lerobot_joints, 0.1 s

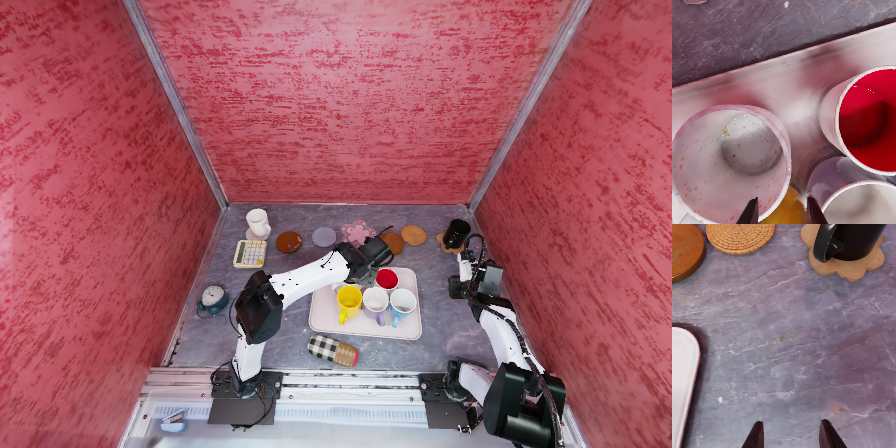R joints -15 61 32 -19 -11 -11, 294 -356 111, 70 0 -72, 0 -100 0, 32. L joints -54 111 97 -55 -13 -31, 295 -37 137, 38 -13 -91, -35 -94 -1, 29. Camera -149 37 928, 64 1 -76, 1 -100 0
{"right_j1.pos": -15.1, "right_j2.pos": 60.5, "right_j3.pos": 32.4, "right_j4.pos": -18.7, "right_j5.pos": -11.0, "right_j6.pos": -11.1, "right_grip.pos": 34, "left_j1.pos": -53.7, "left_j2.pos": 111.4, "left_j3.pos": 97.2, "left_j4.pos": -55.3, "left_j5.pos": -13.5, "left_j6.pos": -31.2, "left_grip.pos": 31}

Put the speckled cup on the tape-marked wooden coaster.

{"right_j1.pos": -15.1, "right_j2.pos": 60.5, "right_j3.pos": 32.4, "right_j4.pos": -18.7, "right_j5.pos": -11.0, "right_j6.pos": -11.1, "right_grip.pos": 33, "left_j1.pos": -53.6, "left_j2.pos": 112.3, "left_j3.pos": 96.1, "left_j4.pos": -53.0, "left_j5.pos": -13.4, "left_j6.pos": -31.0, "left_grip.pos": 31}
